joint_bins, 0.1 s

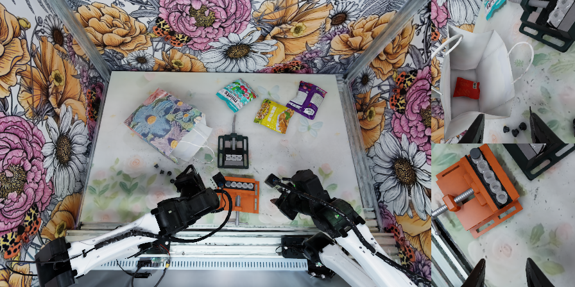R joints 33 53 43 -54 -10 -20, 167 -164 132, 26 37 -89, 82 -58 0, 41. L joints -61 66 40 -29 -46 17, 232 123 155, 82 -1 -57, -51 -44 -74, 45. Camera 58 51 912, 35 0 -94, 4 -100 1

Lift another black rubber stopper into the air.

128 128 128 128 128 128 114 138 119 113 157 138 156 127
